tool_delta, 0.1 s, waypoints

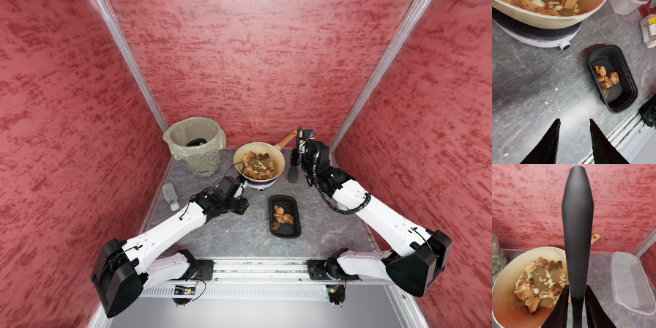R 229 470 473, -3 34 94, 100 -2 4, 17. L -5 638 290, 49 80 35, 84 -32 -45, 33. Camera 798, 1 77 63, 100 -1 0

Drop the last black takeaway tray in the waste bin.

R500500500501500500483 L482557576498494456499
